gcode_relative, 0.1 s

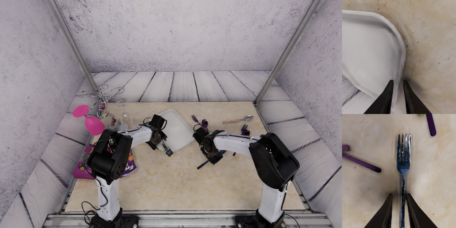R 310 -163 14, 17 -26 -95, -85 -53 -1, 28. L 401 126 19, 31 -19 -93, -61 71 -35, 18. Camera -60 63 800, 66 0 -75, 0 -100 -1

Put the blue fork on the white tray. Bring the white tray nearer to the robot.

T1 G91 G1 X0.5 Y0.7 Z0.0 A0.0 B0.0 C0.0 S23.6
T2 G91 G1 X0.1 Y0.3 Z0.1 A0.0 B0.1 C0.1 S14.8
